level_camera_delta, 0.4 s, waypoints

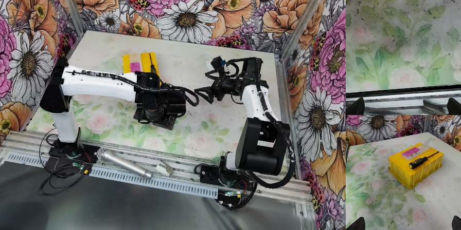R 124 641 577, -82 35 45, 49 1 87, 95. L -46 705 448, 3 96 28, 95 6 -30, 94. Camera 852, 1 83 56, 100 -2 0

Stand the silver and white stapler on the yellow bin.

R500500500500500500500 L520542363490517497501
